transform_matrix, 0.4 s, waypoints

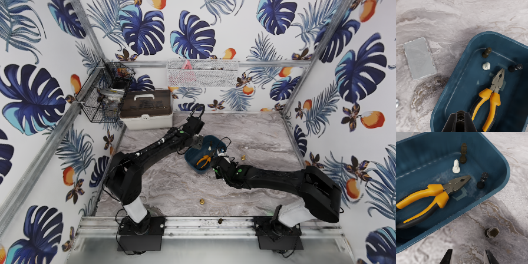R 267 -70 101, 71 9 -70, 20 -98 8, 29. L 369 66 174, 55 -18 -81, -31 -95 1, 9. Camera -140 47 875, 63 1 -78, 0 -100 -1
right matrix: 0.680 0.199 0.706 0.267 0.195 -0.977 0.087 -0.070 0.707 0.079 -0.703 0.101; gripper: 0.029
left matrix: 0.776 -0.306 0.552 0.369 -0.245 -0.952 -0.184 0.066 0.582 0.008 -0.813 0.174; gripper: 0.009

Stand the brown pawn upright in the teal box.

right matrix: 0.380 0.044 0.924 0.203 0.022 -0.999 0.038 -0.092 0.925 0.006 -0.380 0.095; gripper: 0.030
left matrix: 0.760 -0.410 0.504 0.423 -0.339 -0.912 -0.231 0.016 0.554 0.005 -0.833 0.129; gripper: 0.000
